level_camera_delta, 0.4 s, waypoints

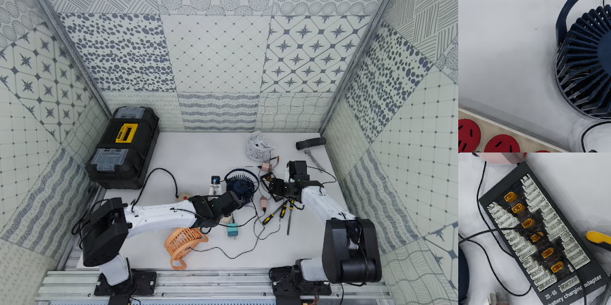R 218 803 435, -17 87 46, 95 27 -15, 80. L -43 783 372, 5 75 66, 100 -3 -4, 66. Camera 884, 0 78 62, 100 0 0

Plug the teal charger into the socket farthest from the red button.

R487499478476502509491 L528507455490490504499
